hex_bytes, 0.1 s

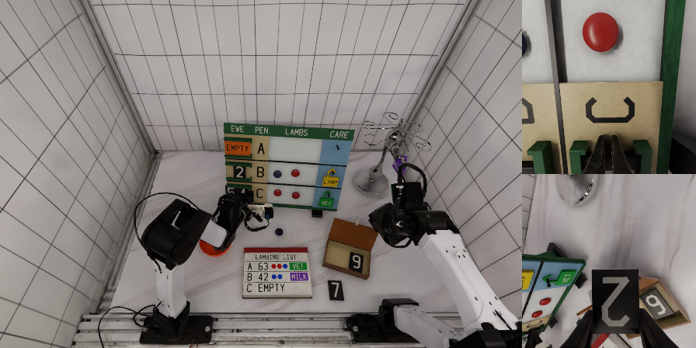R 356 710 400, 0 87 49, 50 43 -75, 43. L -43 796 573, 35 30 89, -2 95 -31, 5. Camera 885, 0 76 65, 100 1 0

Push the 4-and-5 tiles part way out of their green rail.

800800800800800800A6C7FD80278D800800800F34
